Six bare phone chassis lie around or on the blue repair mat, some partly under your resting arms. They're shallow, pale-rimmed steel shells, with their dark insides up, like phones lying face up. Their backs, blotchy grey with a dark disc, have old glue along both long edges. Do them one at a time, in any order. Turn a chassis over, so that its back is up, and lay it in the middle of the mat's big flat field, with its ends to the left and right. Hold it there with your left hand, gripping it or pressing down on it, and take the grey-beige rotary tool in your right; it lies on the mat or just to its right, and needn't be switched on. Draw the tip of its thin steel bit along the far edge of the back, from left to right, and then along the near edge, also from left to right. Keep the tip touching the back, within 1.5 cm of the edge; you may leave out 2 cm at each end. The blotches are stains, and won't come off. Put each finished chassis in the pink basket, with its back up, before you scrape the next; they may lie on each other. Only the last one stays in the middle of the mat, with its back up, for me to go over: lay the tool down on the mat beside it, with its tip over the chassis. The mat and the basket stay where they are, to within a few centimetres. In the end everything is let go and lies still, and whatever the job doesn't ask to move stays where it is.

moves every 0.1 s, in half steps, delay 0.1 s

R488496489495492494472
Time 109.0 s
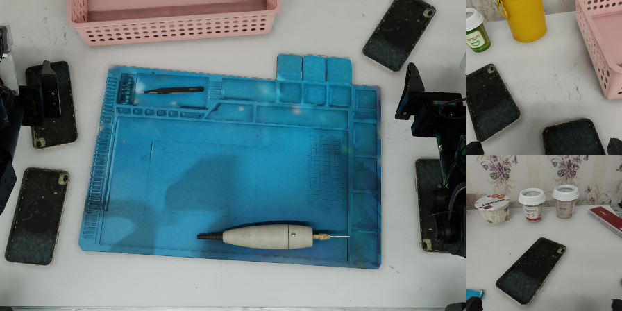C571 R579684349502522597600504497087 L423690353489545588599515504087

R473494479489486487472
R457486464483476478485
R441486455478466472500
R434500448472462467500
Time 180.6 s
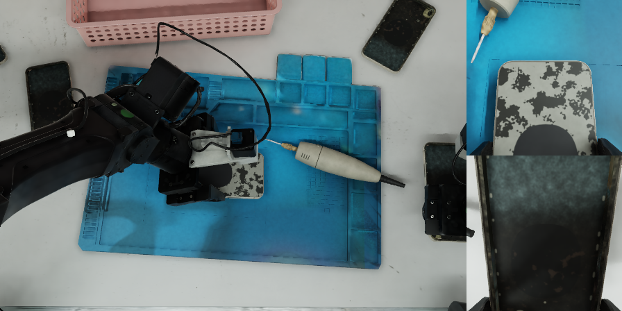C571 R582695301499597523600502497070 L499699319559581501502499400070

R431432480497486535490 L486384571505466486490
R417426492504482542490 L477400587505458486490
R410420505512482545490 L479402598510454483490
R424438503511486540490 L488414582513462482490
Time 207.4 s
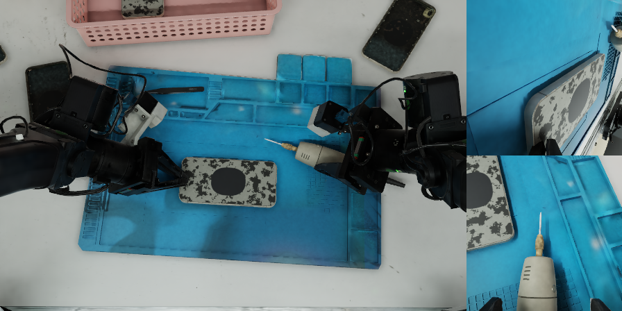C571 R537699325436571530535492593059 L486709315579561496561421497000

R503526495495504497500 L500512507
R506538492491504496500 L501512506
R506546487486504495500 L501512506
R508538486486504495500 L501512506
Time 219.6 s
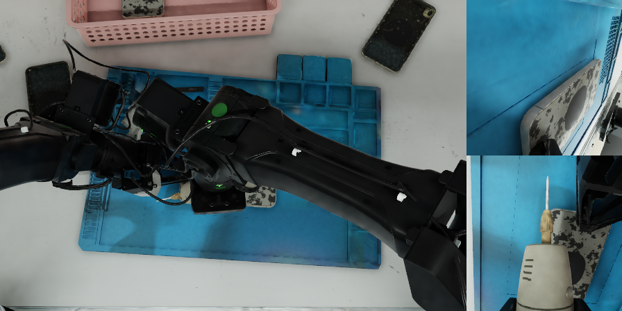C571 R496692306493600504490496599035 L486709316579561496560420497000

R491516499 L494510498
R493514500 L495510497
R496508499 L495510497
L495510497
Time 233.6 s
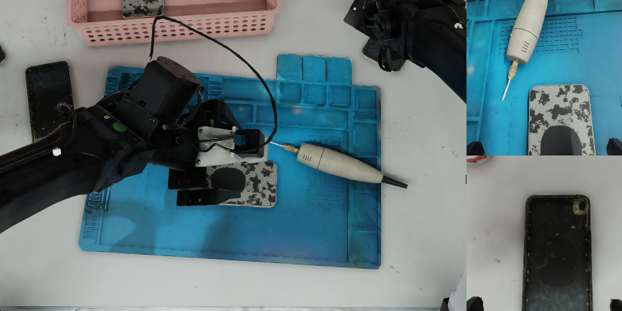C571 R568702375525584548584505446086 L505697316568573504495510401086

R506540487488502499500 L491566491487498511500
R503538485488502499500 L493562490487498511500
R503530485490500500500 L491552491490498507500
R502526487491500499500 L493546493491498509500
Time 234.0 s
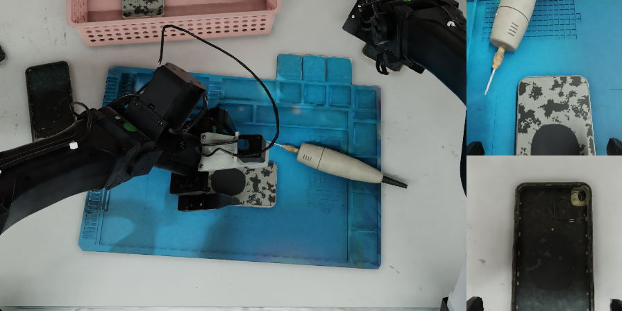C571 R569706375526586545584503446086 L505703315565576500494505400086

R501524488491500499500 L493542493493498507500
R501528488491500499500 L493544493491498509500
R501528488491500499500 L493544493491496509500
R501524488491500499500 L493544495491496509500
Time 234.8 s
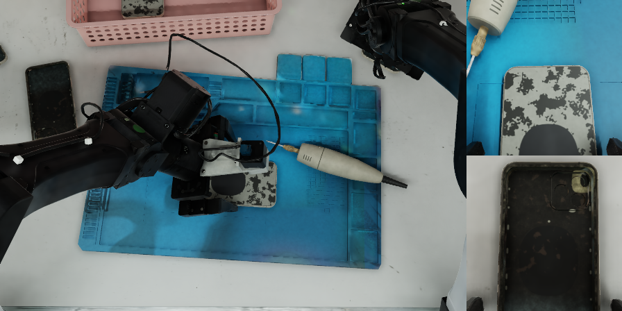C571 R569711374527587541584500446086 L504709315563578497494501400086

R501508491 L494524498495496504500
R503510490 L494524498495496504500
R501510488 L494524498495496504500
R501510488 L494522498495496504500
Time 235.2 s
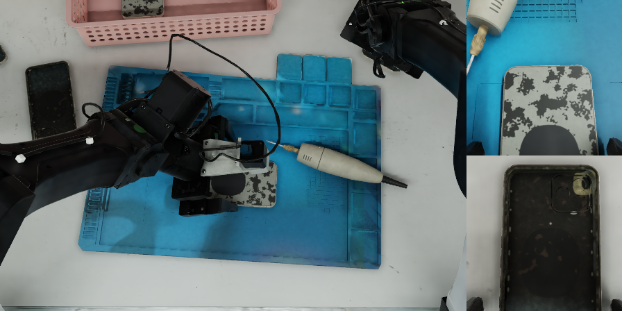C571 R569711374527587541584500445086 L504710315562578497494501400086

R500508490 L494514498
R500506493 L494508498
R501504496 L494506498
R501504496 L493508495
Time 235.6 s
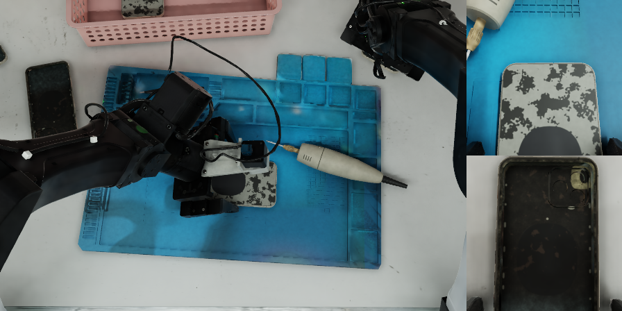C571 R569712373527588540584499446086 L504711315562578497495500400086

R501502496 L493506495
R501502496 L493506495
R501502496 L493506495
R501502496 L493506495
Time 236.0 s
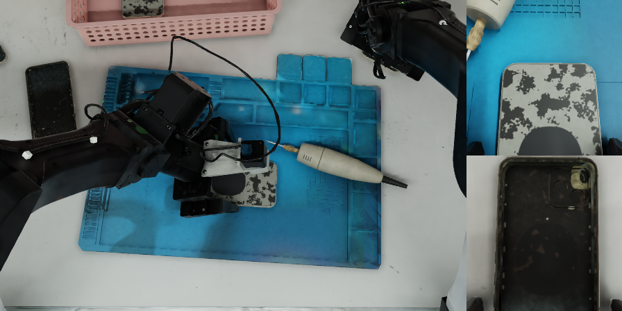C571 R569712373527588540584499446086 L505711315563578497496500400086

R501502496 L493506495
R500502497 L493506495
R501502496 L493506495
R500502497 L493506495
R500502497 L493506495
R500502497 L495506497
R500502497 L495506494
R500502497 L493506495
R501502496 L493506495
R501502496 L493506495
R500502497500500500460 L493506495499502504460
R500502497500500500460 L493506495499500504460
R502502497498500499460 L493506495499500504460
R502502497498500499460 L493506495499500504460
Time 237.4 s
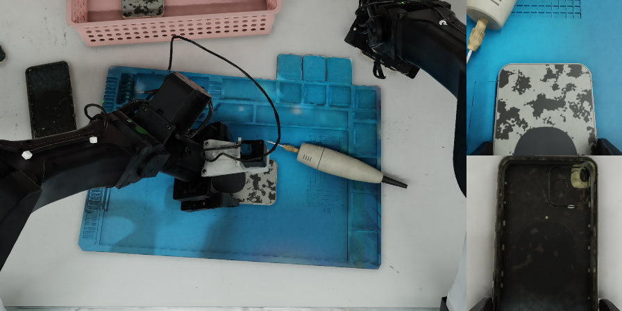C571 R569712373526588540584499446070 L505711315563578497496500400070

R502502497498500499460 L493506495499500504460
R502470497 L489476505499496504490
R502440497 L487446515499492502490
R493396493503498502490 L484402530500484500490
R484354491510494510490 L488360548503480495490
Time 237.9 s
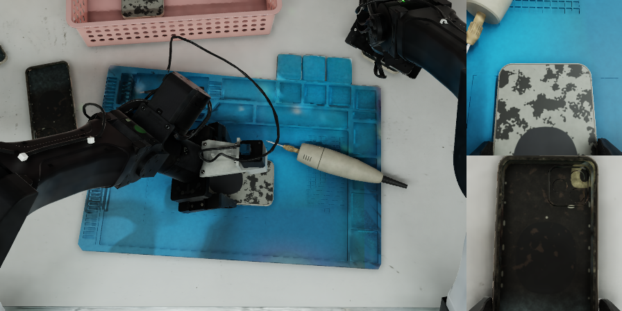C571 R569710371527590535584496446070 L502709314559581497498497400070

R464338489525486520490 L489340578508468489490
R464362506530488519490 L498374562508476489490
R452382495534484524490 L488392565504470488490
R447418484530480526490 L482420566500466490490
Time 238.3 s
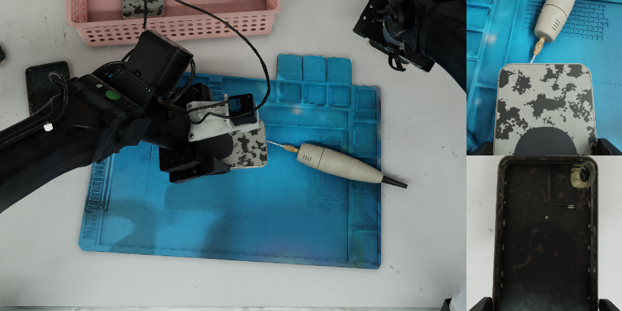C571 R567692367519589542585507448070 L499693324560580507512500401070

R437428478530476531490 L480420587505460486490
R436422496536476528490 L487424584510464485490
R431408507542476530490 L490428586512462484490
R428408505546474532490 L491428592512460484490
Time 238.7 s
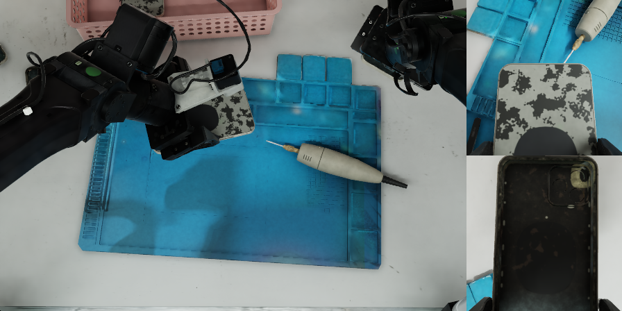C571 R561689358504588547587519455070 L493689333557580517530498405070

R434412507542476530490 L494428591514464483490
R433408504544476531490 L492428600517462483490
R429402503546474532490 L492438605516460484490
R436410504542476530490 L494444594514466483490
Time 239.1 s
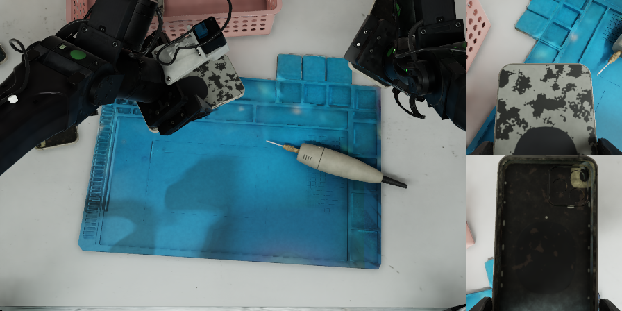C571 R554685353488583554587535465070 L489684343554579529548499412070

R433402501544476531490 L490444603516462484490
R430398499546476535490 L488442607517460483490
R434406500544478531490 L491442599519464484490
R431400497544478534490 L489444602519462484490
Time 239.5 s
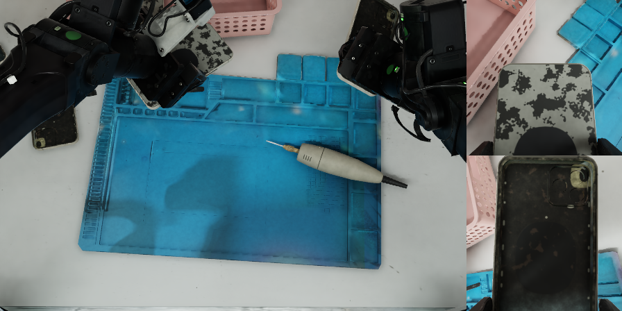C571 R548680348473576560585548477070 L485684355549578539564499423070

R429394496547476538490 L485444607519460484490
R436400496544480534490 L490444601519464484490
R434394492545478537490 L485446607522460483490
R429388489547478538490 L484446609522458483490
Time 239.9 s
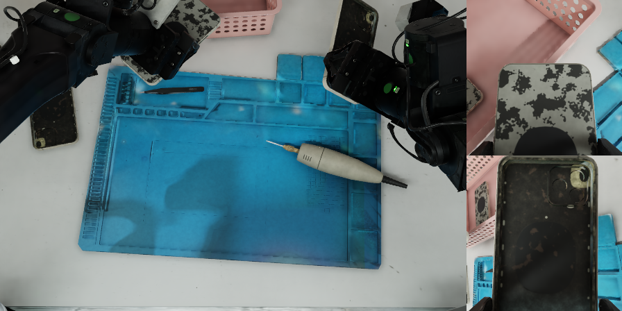C571 R541675343460566564579560489070 L482684365542577548577499436070

R437394492543480536490 L488446600520464485490
R436388486545478537490 L483444606522462483490
R434384482548476539490 L478444610522458483490
R440392484545478537490 L482442600522462486490
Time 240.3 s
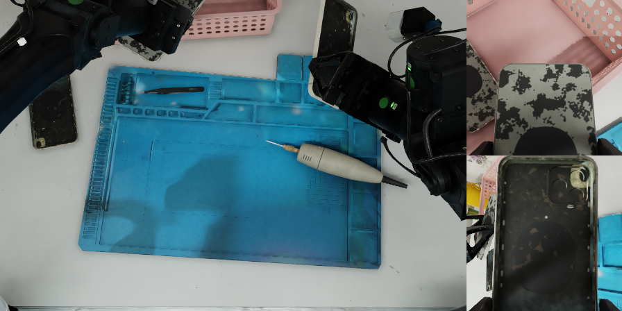C571 R534670339446553565571570501070 L478684376534575556587498451070

R436386479547478538490 L480444604522460486490
R435378478547478541490 L476444606522458486490
R442384478545480537490 L479446598522462486490
R443378474547478541490 L472450598519460487490
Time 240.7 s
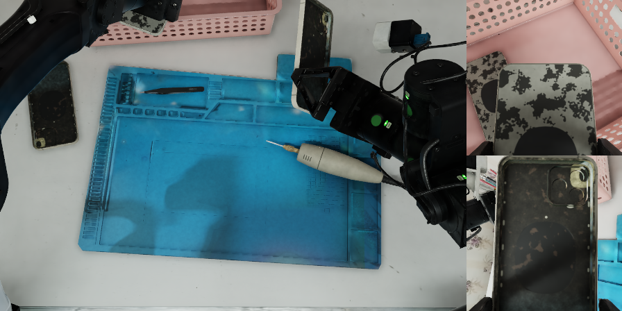C571 R526665333434540564561578513070 L475683388523573564595498468070

R440374470549478542490 L470452601519456487490
R446380472547480538490 L474450592518462488490
R444374465547478541490 L471462590515460489490
R446368462549478545490 L466470589513456489490
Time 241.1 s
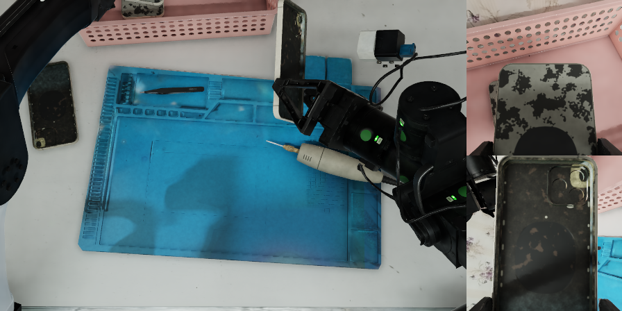C571 R519660329425526561549584525070 L471683400513570570599497485070

R452376464547480541490 L469472581513462489490
R455376463547480541490 L473502559505468493490
R458376463546482542490 L476528537500476497490
R454382458544480541490 L481546533497480498490
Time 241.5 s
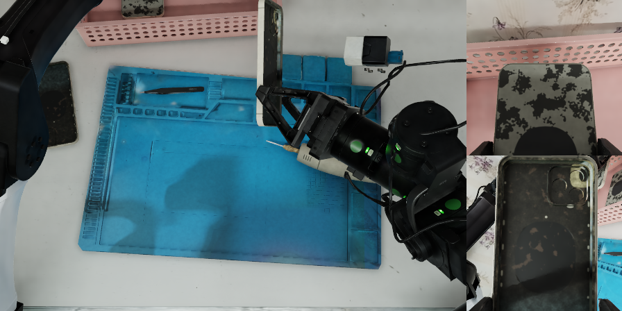C571 R513653325418509556535586537070 L467687408502571570600496501070

R467398467537484534490 L486528527500486497490
R471396465539486535490 L489526519501490498490
R474398464538486537490 L491516516501492498490
R470402459536484536490 L493514517504494498490
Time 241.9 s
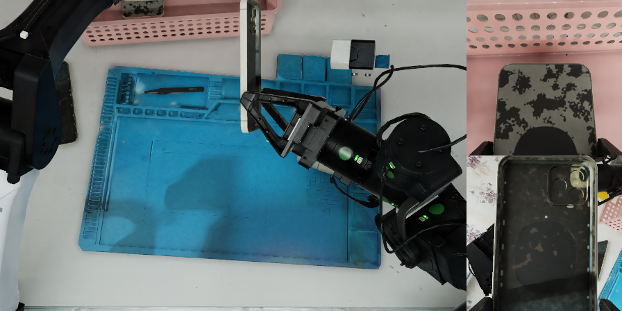C571 R507648321414497550524586546070 L466698408498576565600499505070

R477406464536486533490 L494524515501496498490
R486408468532490530490 L496518517
R489412470531492529490 L494512515504496498490
R492418470529492525490 L494504515504496498490
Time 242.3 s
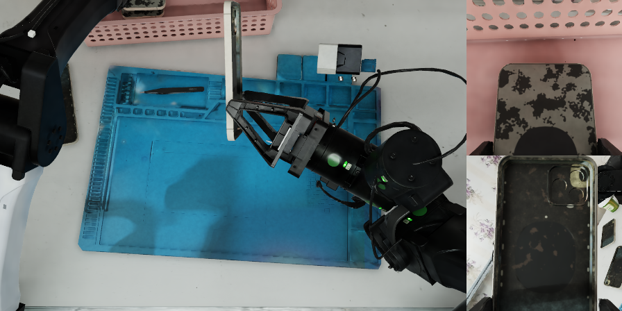C571 R503645318412487546515584552070 L465705407496579561600500505070

R491424471527492524490 L495504514504496498490
R494428474525494523490 L495506514
R494430474525494523490 L495504514504496498490
R496432475524494522490 L495502514504496498490
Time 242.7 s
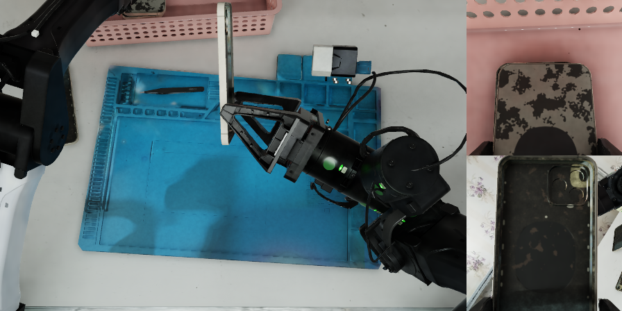C571 R501643316411483543510583555070 L465708406496580559600501505070

R497432476524494522490 L495504514504496498490
R498434479522496521490 L495500514507496497490
R500436480520496520490 L495500514506496499490
R501438481520496520490 L495500514506496499490
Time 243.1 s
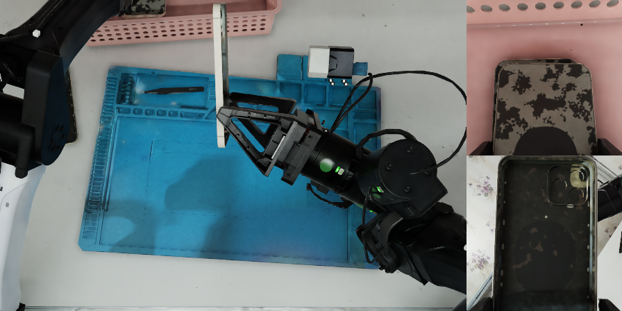C571 R500642315411480541508582556070 L465709406496580559600501506070

R504438483519498518490 L496500512
R504440483519498518490 L496500512
R504440483520498517490 L496500512
R504444483518498516490 L496500512
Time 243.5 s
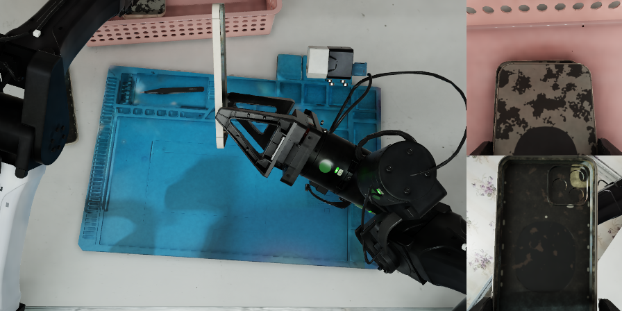C571 R500640315411478540506582557070 L465709407495580560600502506070

R505452489515500513490 L497500510
R504460491512500511490 L497498508
R503468495509500509490 L498498503
R504476498507500505490
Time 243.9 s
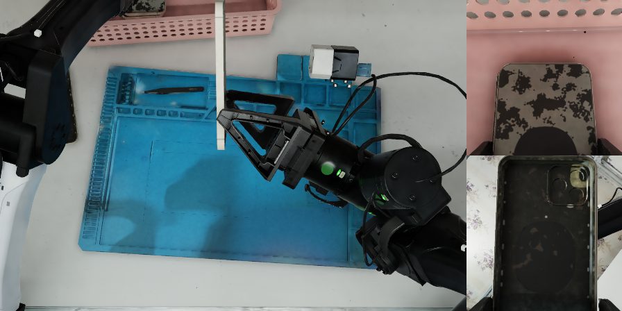C571 R500636314412472538502578562070 L464709408495579561600501507070

R503486500
R502496501
R500504503
R499506504
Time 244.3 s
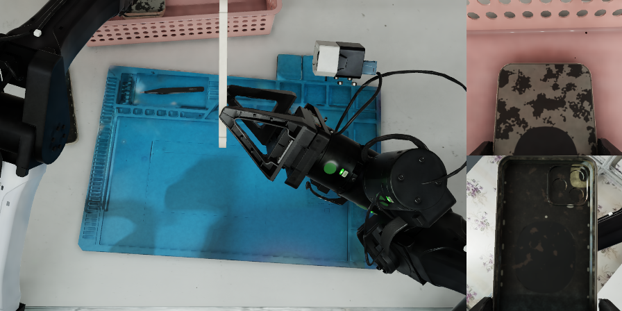C571 R501633313413469537500577564070 L464709408495579561600501507070

R498506503
R499506502
R497508500
R499508502
R497508500
R499508502
R497506500
R497506500
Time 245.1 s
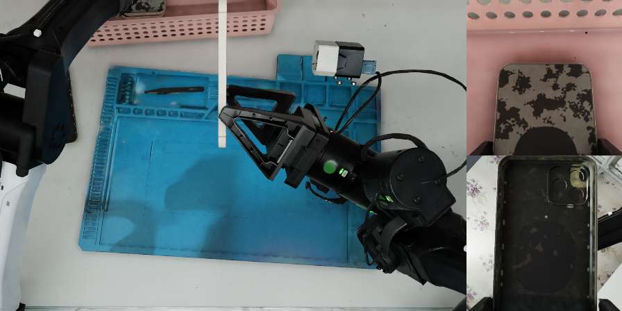C571 R500633313412469537500577564070 L464709408495579561600501507070

R498504499
hold
hold
L500498500498500499514
L500498500498500499513
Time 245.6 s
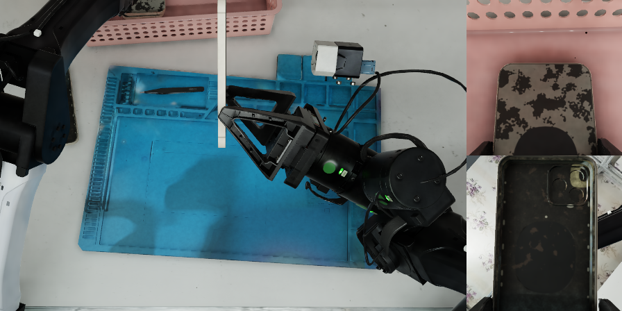C571 R500634313412470537500577563070 L464709408495579561600501507070

L500498500501500498512
L504496505
L507496505
L507496505
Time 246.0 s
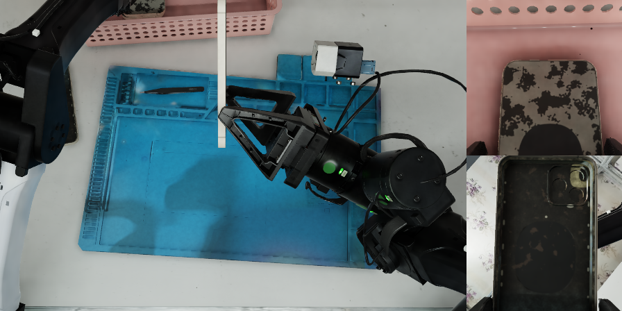C571 R500634313412470537500577563070 L463709407494580560600502508082

L507466507508502496500
L509434509513502495500
L509388511520502492500
L510342514530502489500
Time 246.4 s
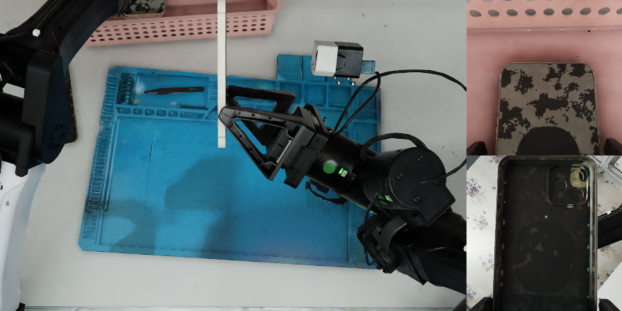C571 R500634313412470537500577564070 L464709407495579561600501507082

L510350514529502491505
L512336501533504482505
L514342483533508474500
L516360453530512465500
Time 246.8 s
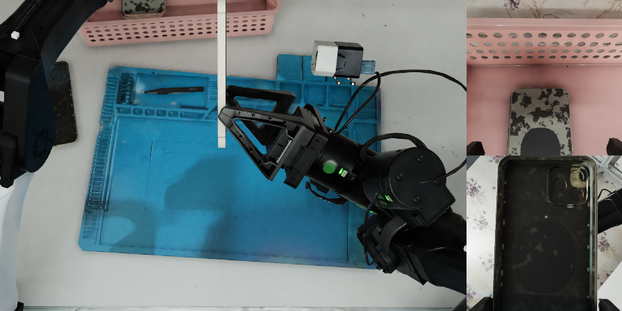C571 R500634313412470537500577564070 L465691407501572569600494506086

L522360445533516457500
L525364437538518451500
L531368439539520449500
L534374436538522446500
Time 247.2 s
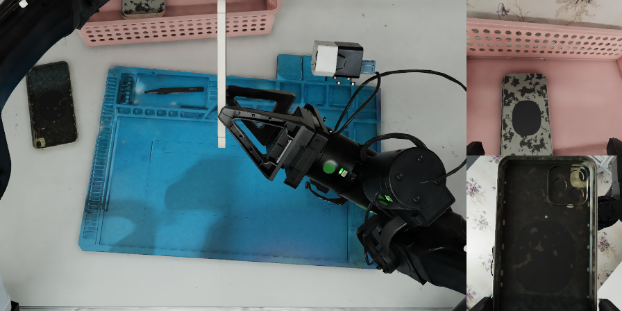C571 R500634313412470537500577564070 L466678394518564575597475498086

L536376435538522446500
L534376431537524445500
L534374428537524445500
L533372426538524446500
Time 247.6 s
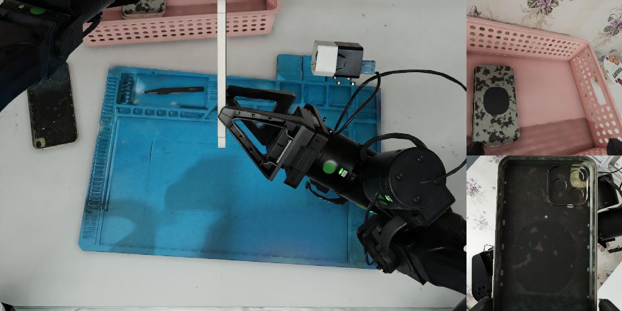C571 R500634313412470537500577564070 L469668382539549578587453487086

L533372423538524446500
L532374420538524446500
L531374419538524446500
L528376417537524448500
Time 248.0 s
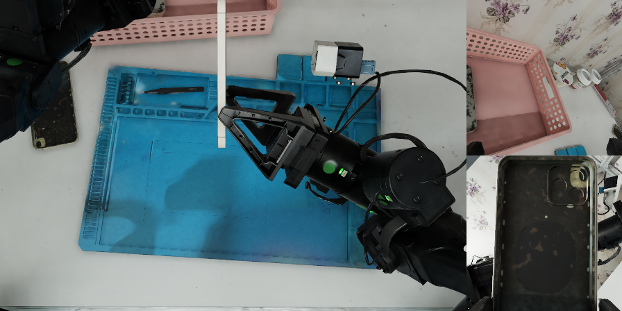C571 R500634313412470537500577564070 L472658369555528578571435473086

L525376413537524448500
L526376408537526448500
L526376405537526448500
L525378403537526448500
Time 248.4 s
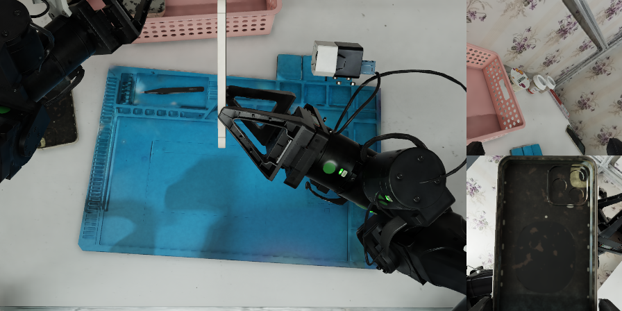C571 R500634313412470537501577564070 L474648358565508576554425462086

L526378398536526447500
L535390400532528454500
L538404409529526462500
L537420421525524471500
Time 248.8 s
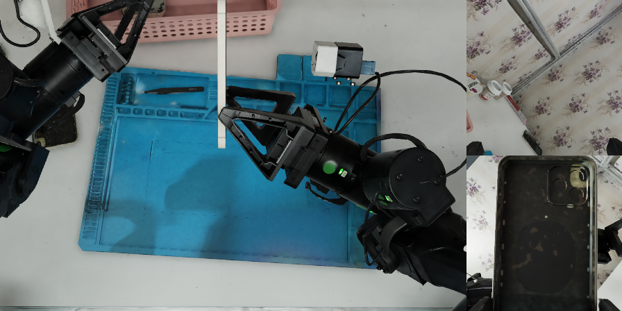C571 R500634313412470537501577563070 L478637346571485568531420449086

L529434432522520476500
L517448448517512483500
L517458456514510488500
L518464461513510492500
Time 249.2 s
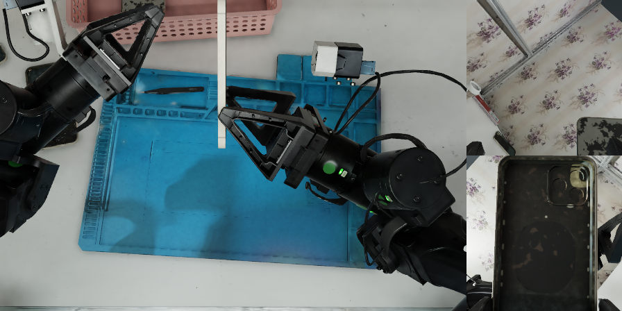C571 R500634313412470537501577563070 L483631338575473560518420443086

L518470464512510494500
L516474467511508495500
L515476469508508496500
L515478469508508496500
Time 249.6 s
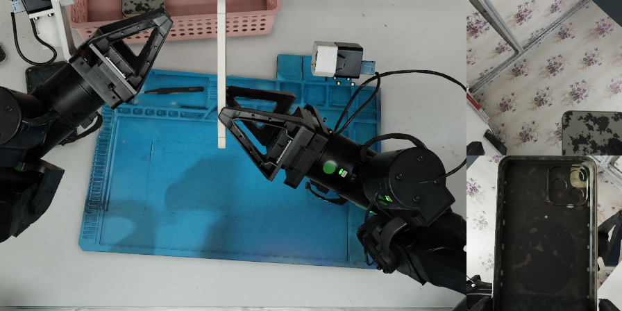C571 R500634313412470537501577563070 L486630336577472557514421441086

L514478470508508496500
L513478472510506497500
L507478476510504497500
L503478478510504497500
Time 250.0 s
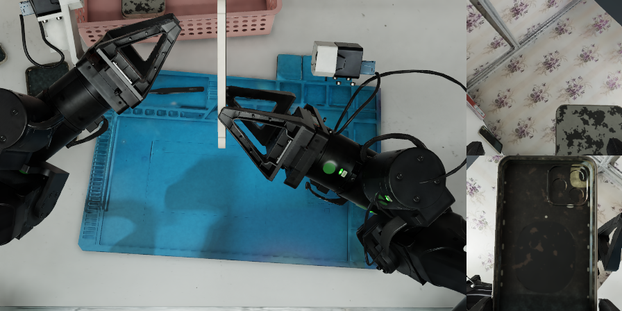C571 R500634313412470537501577563070 L488630334579471555512420441086

L501478481510502497500
L501480481510502497500
L500480483510502497500
L500480483510502497500
L499482484507502497500
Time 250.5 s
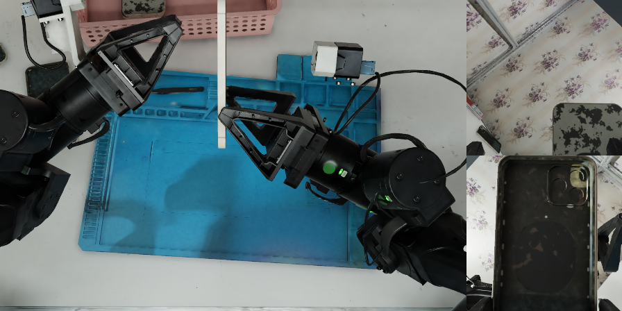C571 R500634313412470537501577563070 L488629333579470554511421440086

L499486487
L500492493
hold
L502506501
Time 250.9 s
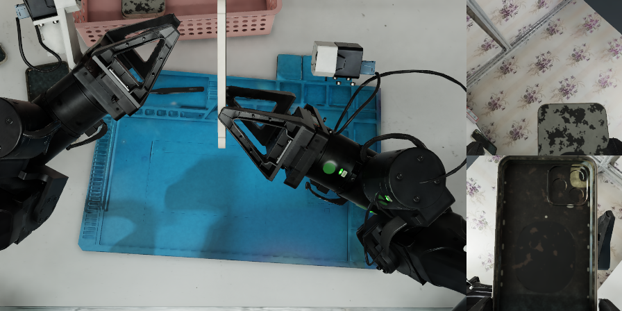C571 R500634313412470537501577563070 L488626331579467553510423437086

L502506501
L502506501
L502504501
L500504503
hold
hold
hold
L500504503
L500504503
L500504503
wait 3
L519502484500508500500
L536500469498514499500
L536500469498514499500
L532500469498512499500
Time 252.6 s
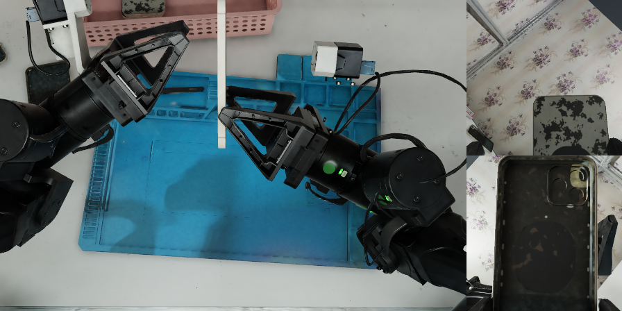C571 R500634313412470537501577563070 L493627328582468548506422437086

L526500474498510499500
L526500474498510499500
L521498478498510499500
L518498486498508499500
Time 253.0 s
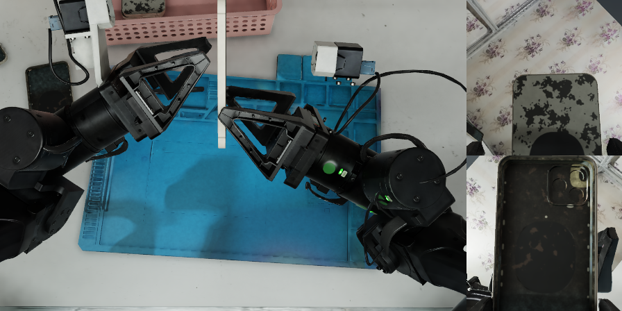C571 R500634313412470537501577563070 L497627324584468543503422437086

L517498490498506499500
L520498492498506499500
L520496492498506499500
L519490494501506498500
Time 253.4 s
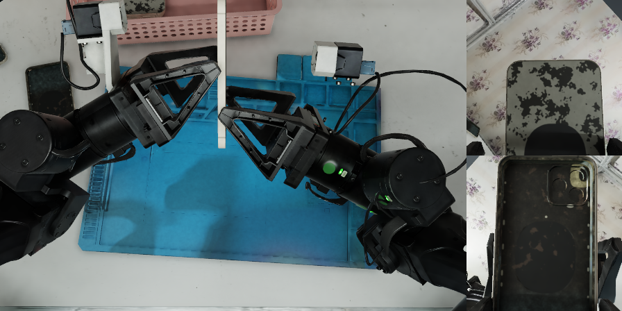C571 R500634313412470537501577563070 L500629322586470541502422438086

L515486496
L511482498
L506482499
L504480501
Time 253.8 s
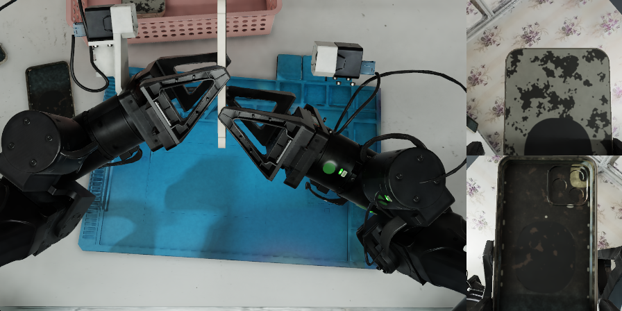C571 R500634313412470538501577563070 L501630322587470540501421439086

L502480501
L502480501
L502482501
L502488501
